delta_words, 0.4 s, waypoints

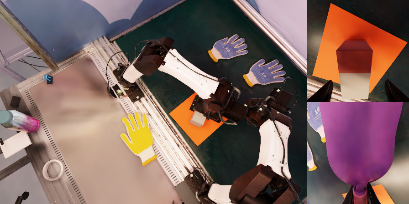R 411 798 217, 13 90 41, 4 41 -91, 20. L 221 806 205, 6 100 7, 90 -2 -44, 85. Camera 898, 0 96 29, 100 0 0

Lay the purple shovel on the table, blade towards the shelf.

R right 21 up 12 away 69 tipaway 12 cw 5 tipright 2 close 20 L right 27 up 29 away 64 ccw 8 tipright 14 open 1
